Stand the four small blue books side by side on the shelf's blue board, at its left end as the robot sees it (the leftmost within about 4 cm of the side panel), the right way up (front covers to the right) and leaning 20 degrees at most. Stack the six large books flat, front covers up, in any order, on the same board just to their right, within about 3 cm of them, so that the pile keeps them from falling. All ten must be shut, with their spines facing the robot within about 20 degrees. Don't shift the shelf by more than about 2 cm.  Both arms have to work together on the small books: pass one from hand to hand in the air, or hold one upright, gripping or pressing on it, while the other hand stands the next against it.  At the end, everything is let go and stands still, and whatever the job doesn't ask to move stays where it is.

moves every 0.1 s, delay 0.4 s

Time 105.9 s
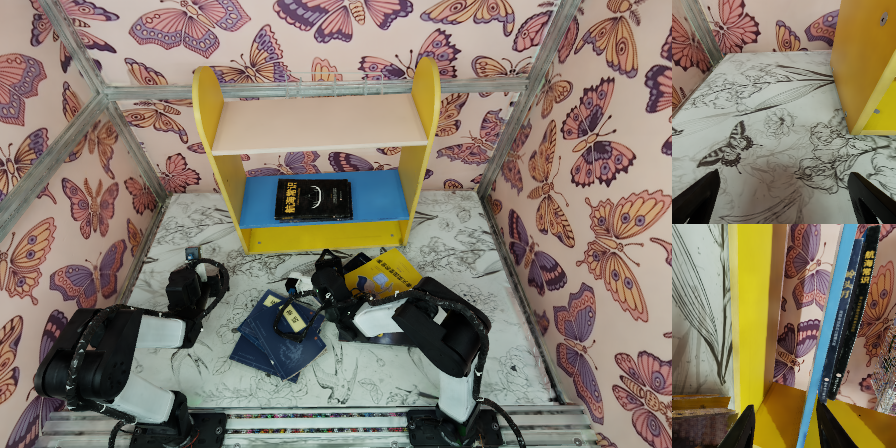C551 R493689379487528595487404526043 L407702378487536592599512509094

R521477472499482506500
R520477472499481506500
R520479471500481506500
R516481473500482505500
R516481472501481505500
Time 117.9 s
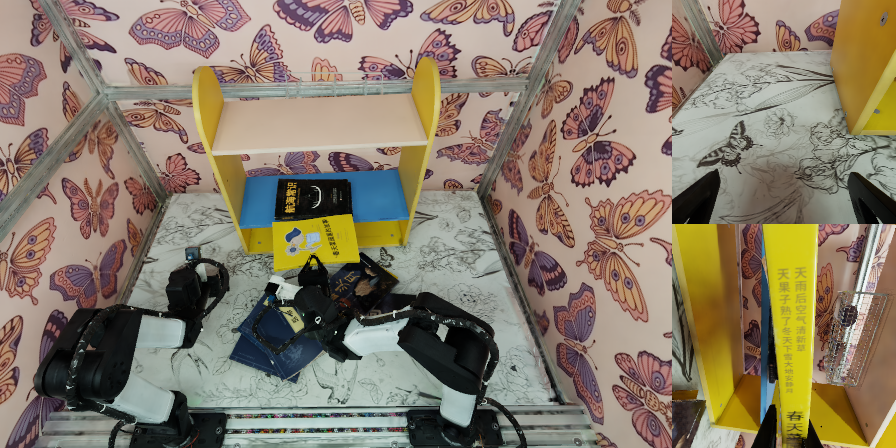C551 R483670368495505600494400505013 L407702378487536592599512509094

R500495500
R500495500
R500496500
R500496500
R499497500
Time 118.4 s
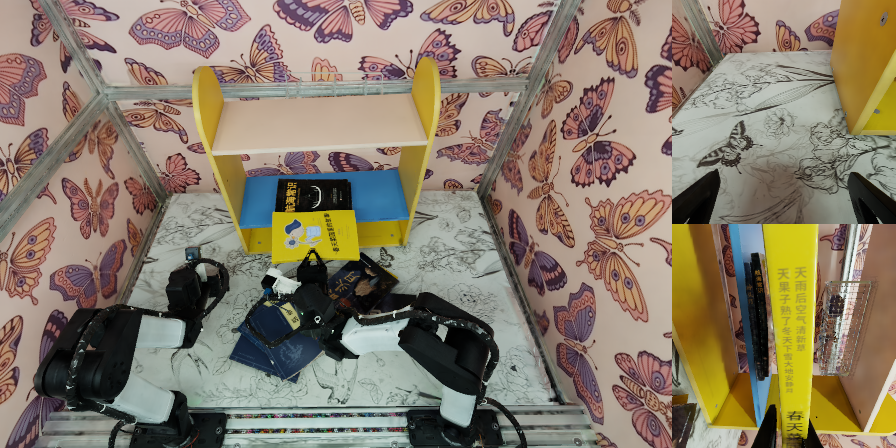C551 R483666368499502600499400502013 L407702378487536592599512509094

hold
hold
R499502500
R499502500
R500502500
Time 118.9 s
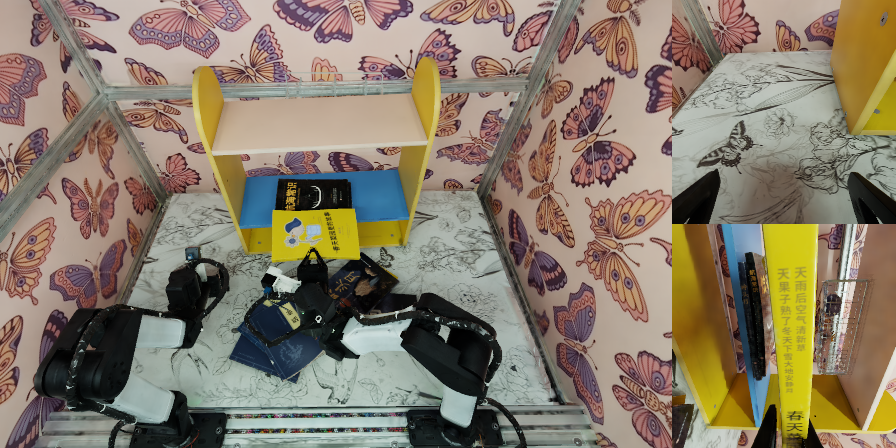C551 R484664368499501600501400501013 L407702378487536592599512509094

R500502500
R500502500
hold
R500502500
R495503514500498499490
R490504528501496499490
R487505533501494498490
R490512541500496497490
R491517542499497496490
R491515538500498496490
R493515540500499497490
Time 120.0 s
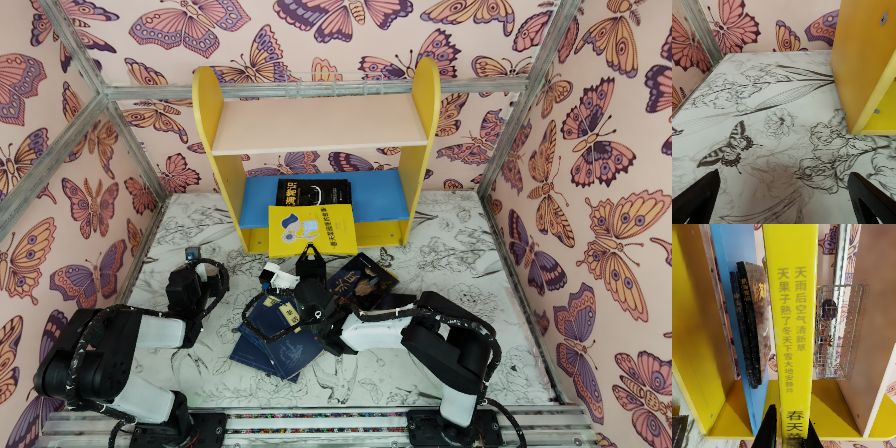C551 R482662373496499600504400500013 L407702378487536592599512509094

R495515541500500497490
R496514538500501497490
R499516537500502497490
R501519536500503497490
R500525527499502497490
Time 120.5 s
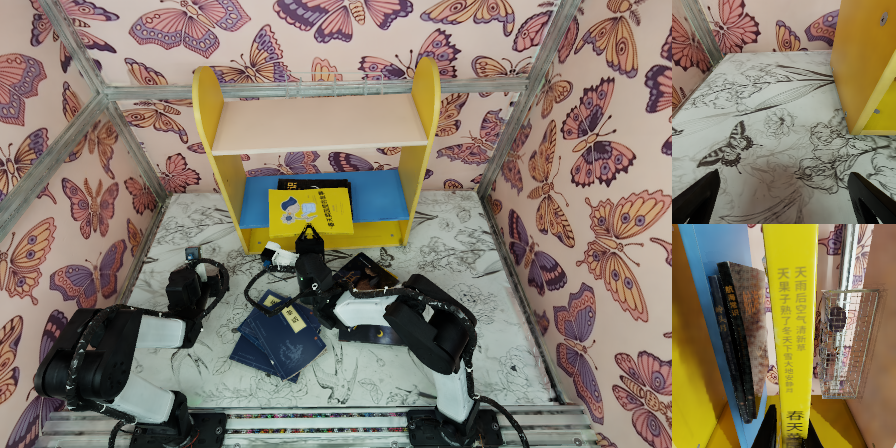C551 R480663388495499600504400499013 L407702378487536592599512509094

R500530517498501496490
R499526507498500496490
R499518504
R499513504500500498528
R500512503500500498528
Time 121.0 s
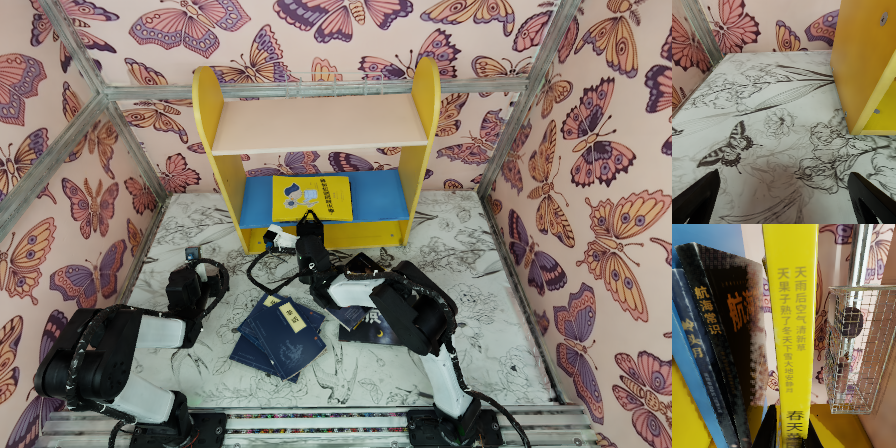C551 R481667400499499600503400499013 L407702378487536592599512509094

R500512503500500498522
R500513503
R500513503
R499511502
R503507492500502499500
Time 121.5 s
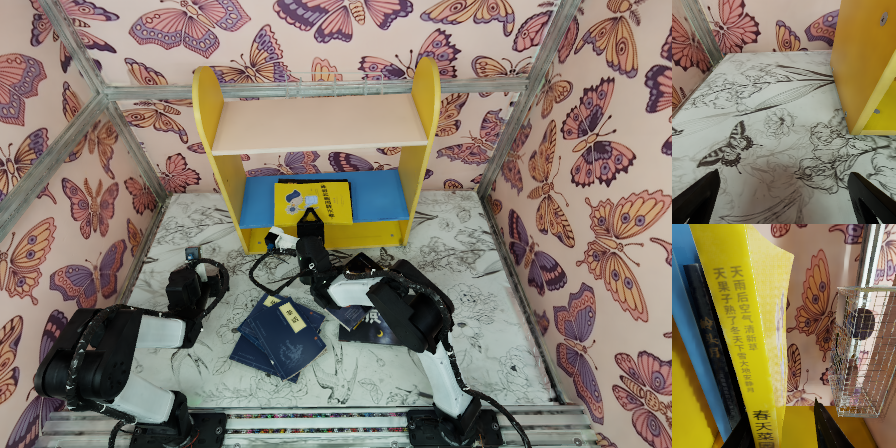C551 R480668400498499600503400499040 L407702378487536592599512509094

R506506485499503499500
R508507480499504499500
R508507482498504498500
R505501481498502499500
R504497483
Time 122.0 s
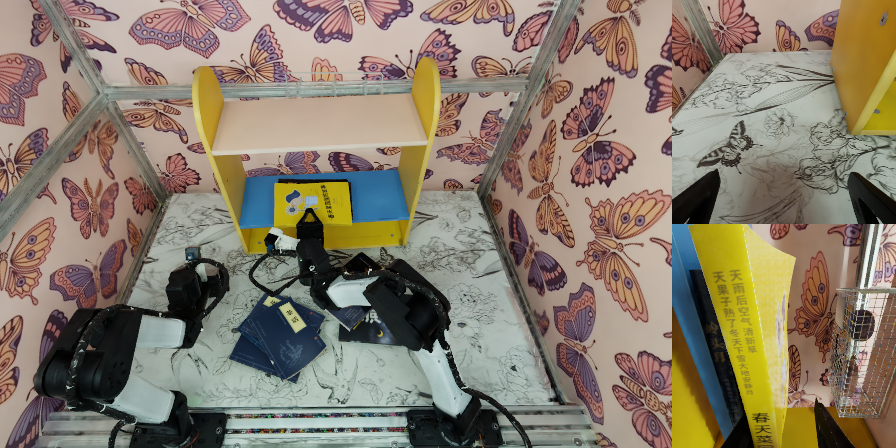C551 R480670400498497600503400497040 L407702378487536592599512509094

R504496482499500499500
R503495482
R503495482
R503495483
R504495484499500499500
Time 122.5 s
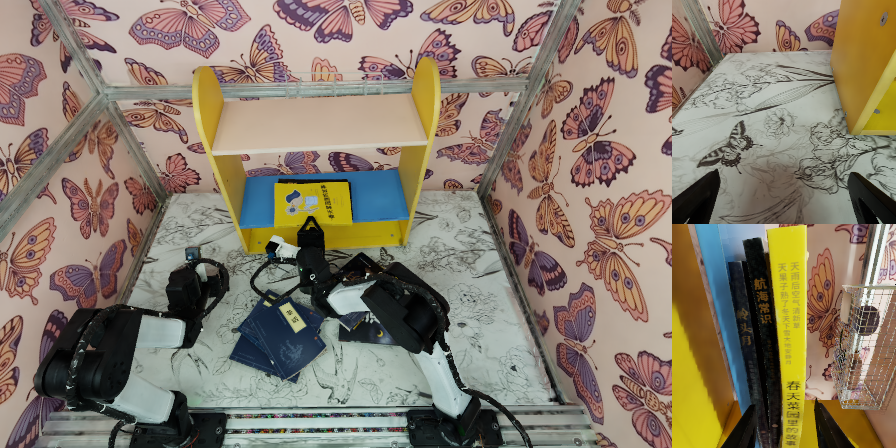C551 R481673396499498600501400498040 L407702378487536592599512509094

R505495487
R505495489
R505495491
R504497491
R504497491
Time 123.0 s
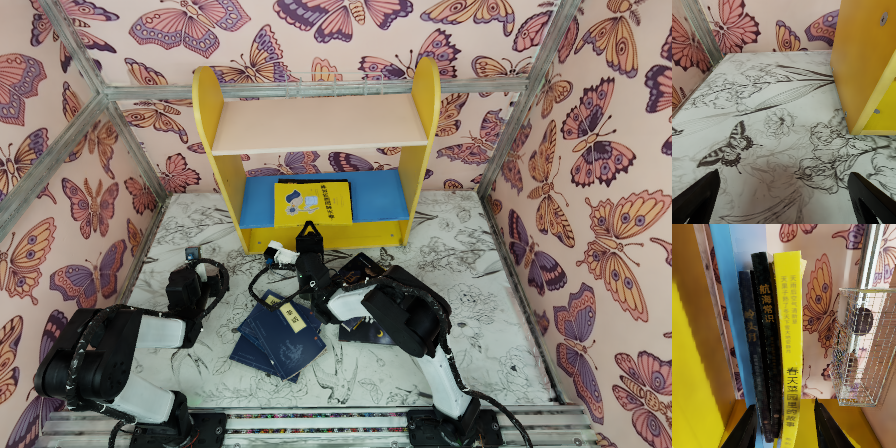C551 R480673392497498600501400498040 L407702378487536592599512509094

R504497491
R503497493
R503499497
R502503499
R501506500
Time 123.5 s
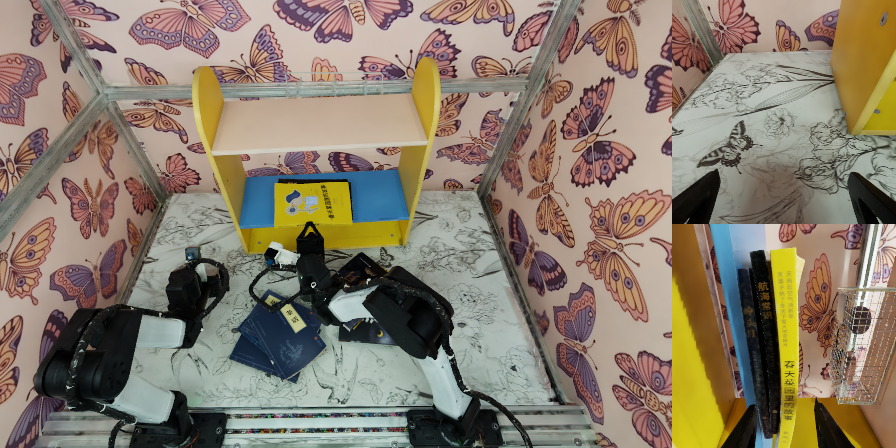C551 R480672391497498600502400498040 L407702378487536592599512509094

R501506500
R500504500
R500502500
hold
hold
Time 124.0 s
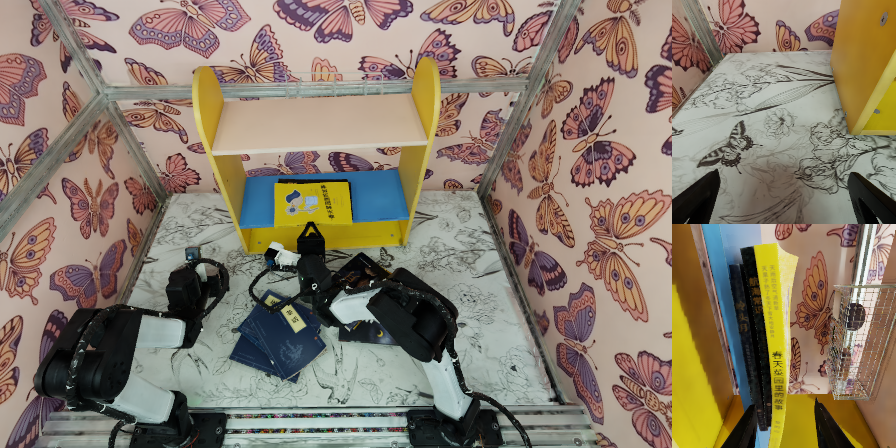C551 R481671390498498600501400498040 L407702378487536592599512509094

hold
hold
R500504501498500501469
R501508502495499501469
R503507502495500500484
R504505503495500500500
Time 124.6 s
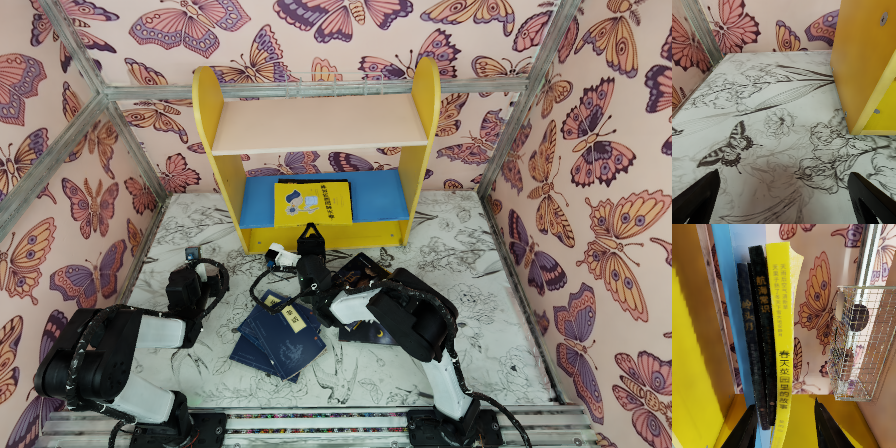C551 R481672390498499600500400499040 L407702378487536592599512509094

R502502503497499500500
R499501502498498500500
R498500509
R498499516
R498497522
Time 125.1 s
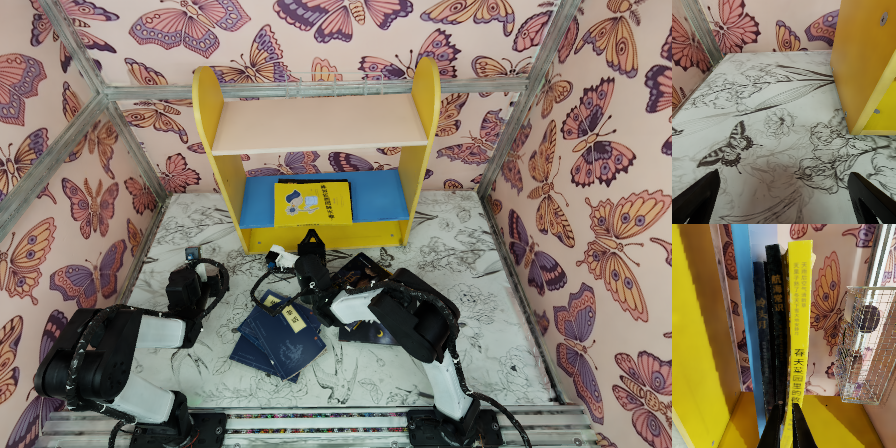C551 R481674390498504600499400504008 L407702378487536592599512509094

R498496527
R496500527
R495508524
R495512521
R496512516
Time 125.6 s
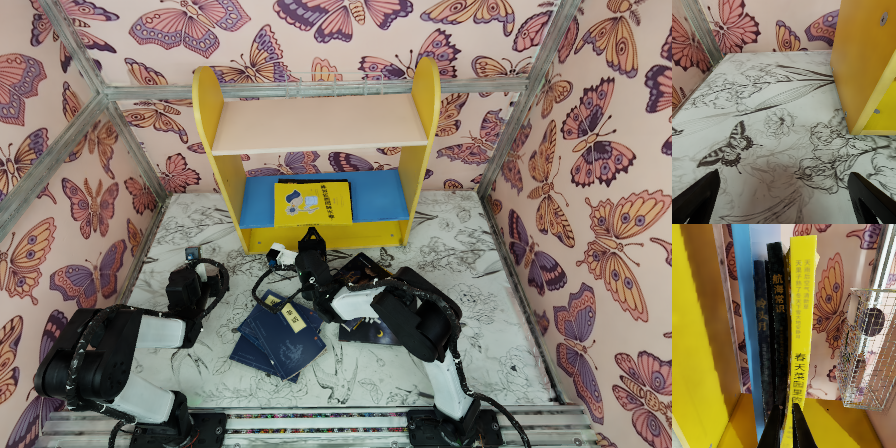C551 R482672393498504600499400504008 L407702378487536592599512509094

R498510515
R498509516499500500500
R499508518
R500509519
R500509518499501500500
